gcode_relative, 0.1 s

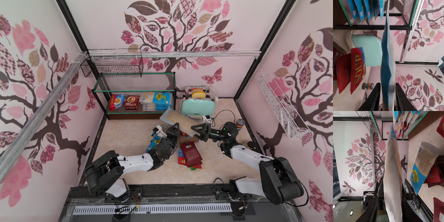R 275 -89 234, 27 96 1, 1 0 -100, 36. L 302 0 229, 92 -40 -2, 2 0 100, 24. Camera -123 61 883, 64 0 -77, -2 -100 -1

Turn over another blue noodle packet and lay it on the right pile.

T1 G91 G1 X-6.5 Y-10.0 Z-1.0 A-0.8 B1.1 C-0.1 S36.5
T2 G91 G1 X1.1 Y5.1 Z2.0 A0.0 B0.1 C-1.0 S21.0
